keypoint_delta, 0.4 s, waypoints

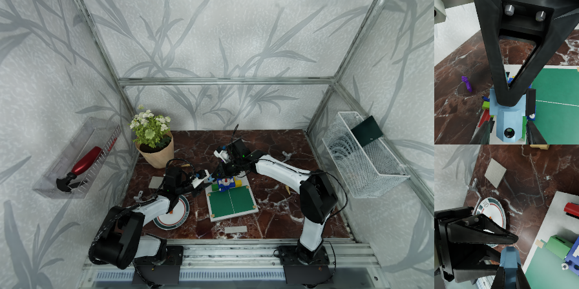R -15 735 427, -75 66 0, 59 68 43, 10. L -49 762 418, 81 35 47, 43 19 -88, 35. Camera 902, 0 77 64, 100 1 0

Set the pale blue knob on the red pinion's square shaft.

R513489497571567521569543507 L463486462479539505456559505
